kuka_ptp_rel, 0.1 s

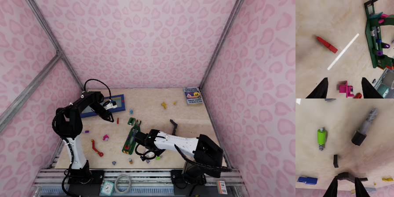R joints 62 85 55 -64 21 -65, 158 -135 83, 27 -22 -94, 79 61 8, 28. L joints -2 119 94 -76 29 40, 351 209 88, -21 -48 -85, -58 -65 50, 56. Camera -114 -80 884, 64 1 -77, 0 -100 -2

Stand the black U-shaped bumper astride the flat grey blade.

R: PTP_REL {A1 -0.25, A2 -0.56, A3 -0.86, A4 0.23, A5 -0.03, A6 -0.68}
R: GRIP(29.3)
L: GRIP(55.4)
